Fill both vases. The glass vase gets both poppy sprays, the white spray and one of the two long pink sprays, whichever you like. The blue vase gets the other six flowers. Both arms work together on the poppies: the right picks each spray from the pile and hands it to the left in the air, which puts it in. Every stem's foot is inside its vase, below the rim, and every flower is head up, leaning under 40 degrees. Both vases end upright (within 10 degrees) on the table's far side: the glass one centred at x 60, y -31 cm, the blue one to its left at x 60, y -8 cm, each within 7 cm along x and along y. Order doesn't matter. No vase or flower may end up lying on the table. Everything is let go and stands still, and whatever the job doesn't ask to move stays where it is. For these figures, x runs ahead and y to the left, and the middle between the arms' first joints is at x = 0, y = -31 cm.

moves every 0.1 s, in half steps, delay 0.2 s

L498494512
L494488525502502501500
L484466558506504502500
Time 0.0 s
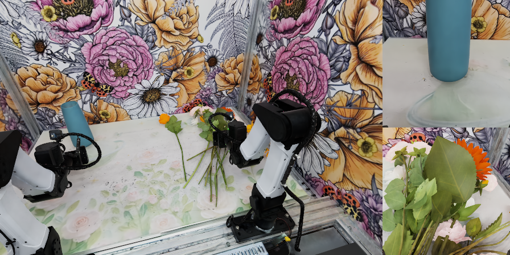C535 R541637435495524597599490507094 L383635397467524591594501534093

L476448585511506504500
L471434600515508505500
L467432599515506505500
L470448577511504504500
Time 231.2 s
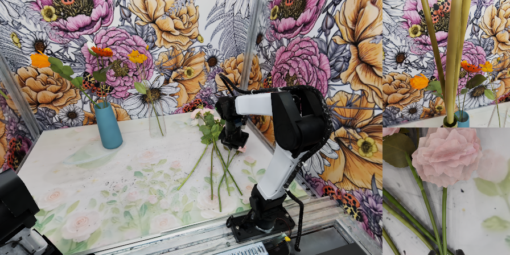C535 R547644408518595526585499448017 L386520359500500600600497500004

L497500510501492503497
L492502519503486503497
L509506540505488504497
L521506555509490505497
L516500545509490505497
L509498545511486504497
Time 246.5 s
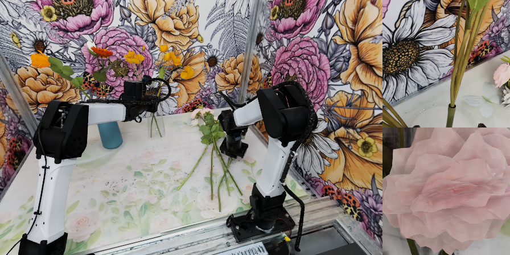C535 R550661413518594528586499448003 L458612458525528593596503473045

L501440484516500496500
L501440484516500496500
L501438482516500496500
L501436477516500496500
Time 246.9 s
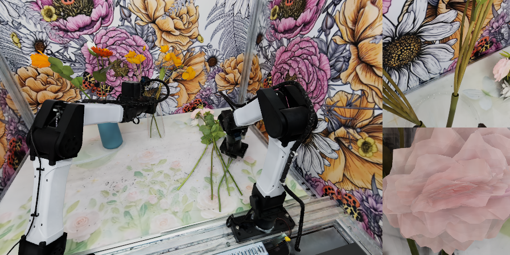C535 R550661413518594528586499448003 L457612455524530592596503474045

L503434478516500496500
L505432483518500497500
L508432488520502496500
L509430492520502496500
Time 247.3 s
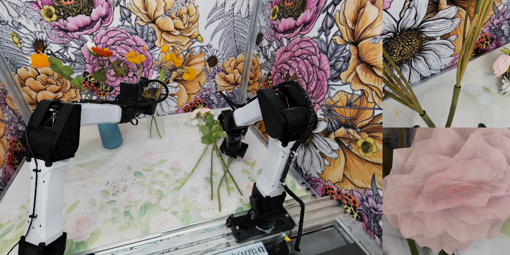C535 R550661413518594528586499448003 L456612452524532592597503474045

L511428493522502496500
L512416495525502495500
L513412498527502494500
L513412500527502494500
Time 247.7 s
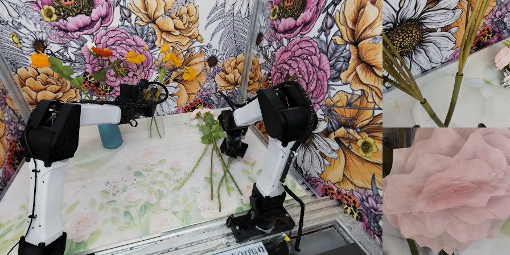C535 R550661413518594528586499448003 L455615451523535591597503475045

L512422502525502493500
L511444504520502496500
L507470504511502497500
L507490504
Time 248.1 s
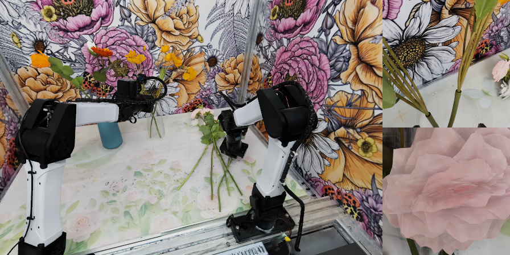C535 R550661413518594528586499448003 L455606451523527593597503475045

L506500502
L506502502
L504502501
L504504501
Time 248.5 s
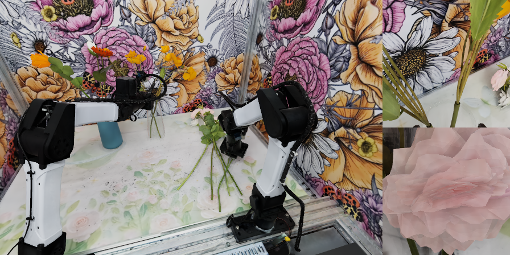C535 R550661413518594528586499448003 L456604451524523594597503475045

L502504501
L501504503
L501504503
L501504503
L501504503
hold
L499504502
L499506502
L500508500
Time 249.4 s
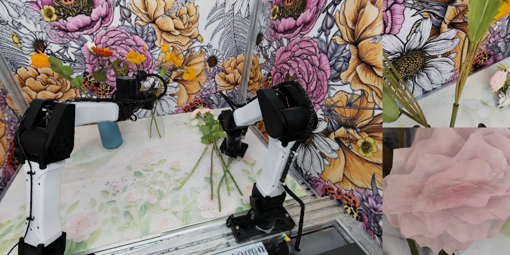C535 R550661413518594528586499448003 L456603451524523594597503475045

L500508500
R501496503 L492500491503502499500
R503492505499500497497 L487492481509504497500
R503482511501502496497 L469490457512506495500
R505470518 L453482435516508495500
R504466520504502495497 L446458437519506493500
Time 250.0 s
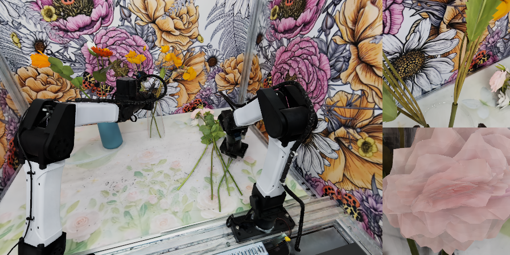C535 R550661413518594528586499448003 L456605450525523594596503473045

R507456519506502494497 L440436437526506491500
R509448513507502490497 L443436434526506491500
R509438513509502490497 L442458424523508494500
R507438513511502491497 L454468440518508495500
